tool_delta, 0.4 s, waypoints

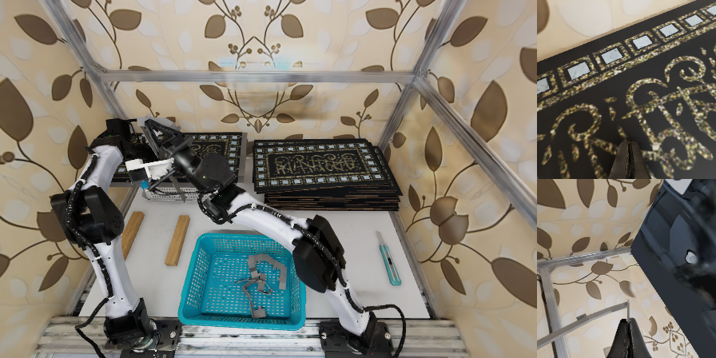R -265 306 408, -67 -58 47, 47 -82 -33, 1. L -416 609 639, 36 68 64, 87 -1 -49, 0. Camera 798, 0 77 64, 100 1 0

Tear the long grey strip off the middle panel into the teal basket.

R500500500500500500499 L489491502502498499500
